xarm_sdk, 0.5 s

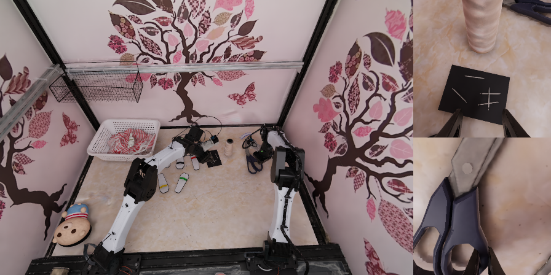R 449 -364 19, 4 2 -100, 52 -85 0, 12. L 475 -85 57, 24 -57 -78, -92 -40 1, 50. Camera -128 -49 894, 66 -3 -75, -4 -100 0
right.set_servo_cartesian([448.7, -364.4, 18.9, 180.0, -2.6, 31.5])
right.set_gripper_position(110)
left.set_servo_cartesian([475.4, -84.9, 56.8, 179.4, -38.3, -66.0])
left.set_gripper_position(449)

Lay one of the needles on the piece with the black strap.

right.set_servo_cartesian([449.2, -364.5, 18.8, 179.9, -2.7, 31.5])
right.set_gripper_position(0)
left.set_servo_cartesian([469.3, -89.6, 42.0, 178.8, -37.1, -67.6])
left.set_gripper_position(452)
